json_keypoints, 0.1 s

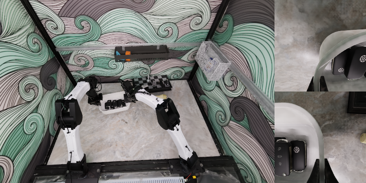R 464 30 91, 46 18 -87, 20 -98 -10, 6. L 423 262 93, -1 -11 -99, 17 -98 10, 6. Camera -108 -21 856, 65 -1 -76, -4 -100 -2
{"right": {"points": [409.0, 8.4, 195.0, 461.5, 42.7, 91.9, 466.6, 17.7, 89.3]}, "left": {"points": [424.6, 275.4, 211.9, 425.2, 250.0, 93.9, 420.9, 275.0, 91.3]}}

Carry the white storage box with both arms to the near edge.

{"right": {"points": [374.5, -8.7, 206.6, 429.3, 21.7, 103.8, 432.8, 2.1, 101.8]}, "left": {"points": [394.8, 258.0, 222.1, 396.8, 235.0, 104.0, 393.6, 254.7, 101.8]}}
